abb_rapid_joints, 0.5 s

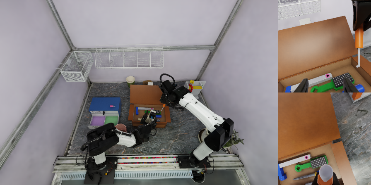R joints 33 94 93 -65 17 53, 347 -142 220, 48 -4 -88, -38 -91 -16, 15. L joints -67 100 38 59 -50 8, 277 -31 173, 95 -31 -6, -31 -94 -17, 50. Camera -115 52 888, 63 0 -77, -1 -100 -1
T_ROB_R: MoveAbsJ [32.7,94.2,93.0,-65.4,17.2,53.4], vmax, fine, tool0;
T_ROB_R: g_MoveTo 14.5;
T_ROB_L: MoveAbsJ [-67.2,100.3,37.6,59.5,-49.7,8.1], vmax, fine, tool0;
T_ROB_L: g_MoveTo 49.8;

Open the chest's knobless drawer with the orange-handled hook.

T_ROB_R: MoveAbsJ [37.0,101.4,102.7,-73.6,9.5,56.7], vmax, fine, tool0;
T_ROB_R: g_MoveTo 0.0;
T_ROB_L: MoveAbsJ [-69.6,102.5,36.3,70.3,-50.1,14.7], vmax, fine, tool0;
T_ROB_L: g_MoveTo 48.6;
